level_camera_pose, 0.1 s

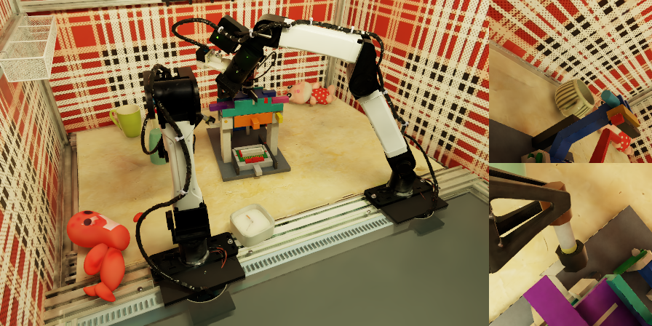R -65 389 893, -45 79 42, 42 -22 88, 0. L -160 464 939, 15 5 99, 63 -77 -6, 22. Camera 640, 0 58 82, 100 0 0
R484597473455579542542478588000 L460616485515505599563423494022

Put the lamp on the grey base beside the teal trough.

L461617485515505599563422495000
